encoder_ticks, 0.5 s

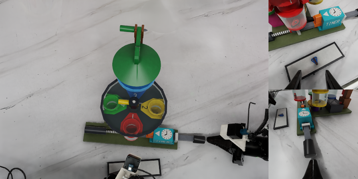R joints -22 95 24 -29 -66 -102, 198 -218 26, 26 87 -41, 96 -28 1, 0. L joints -94 88 40 -26 -44 -66, 96 21 52, 66 -26 -71, -38 -92 -2, 40. Camera -10 16 853, 41 -1 -91, -1 -100 1
1797,3131,2325,1713,1302,889,0,975,3046,2502,1751,1552,1300,40

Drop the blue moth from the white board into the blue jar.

1797,3131,2325,1714,1302,889,0,1038,3103,2477,1891,1575,1379,41
